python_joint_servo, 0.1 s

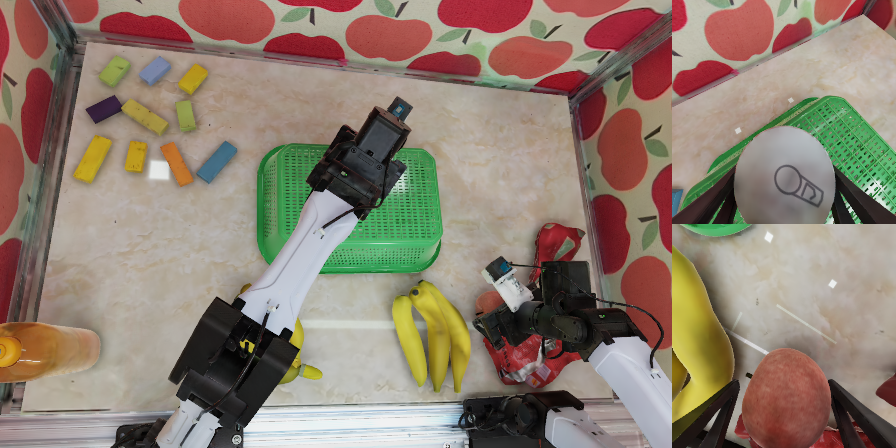R joints 0 66 31 -45 -7 -29, 191 -279 38, 17 12 -98, 48 -88 -3, 88. L joints -34 119 100 -30 0 1, 462 -12 155, 55 -38 -75, -57 -82 0, 75. Camera 149 194 849, 26 -19 -95, -5 -98 19
right.servo_j([0.001, 1.157, 0.549, -0.790, -0.126, -0.498])
right.gripper.move(0.088)
left.servo_j([-0.597, 2.071, 1.751, -0.520, 0.003, 0.009])
left.gripper.move(0.075)

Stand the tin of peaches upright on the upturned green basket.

right.servo_j([0.009, 1.154, 0.544, -0.758, -0.108, -0.484])
right.gripper.move(0.089)
left.servo_j([-0.595, 2.071, 1.720, -0.508, -0.007, 0.002])
left.gripper.move(0.033)
